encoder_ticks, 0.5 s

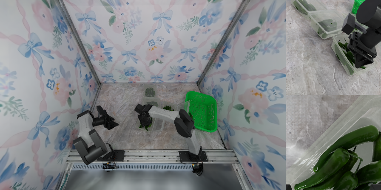R joints 55 123 96 -54 -1 30, 211 43 22, 7 13 -99, 44 -90 -9, 33. L joints 35 76 49 -75 65 78, 204 281 128, 45 -79 -41, -70 -60 39, 74. Camera -126 59 886, 62 1 -78, 1 -100 -1
2677,3443,3135,1431,2041,2386,33,2448,2908,2607,1190,2788,2932,74

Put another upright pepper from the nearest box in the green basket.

2680,3448,3134,1443,2046,2388,22,2448,2908,2607,1190,2788,2932,74
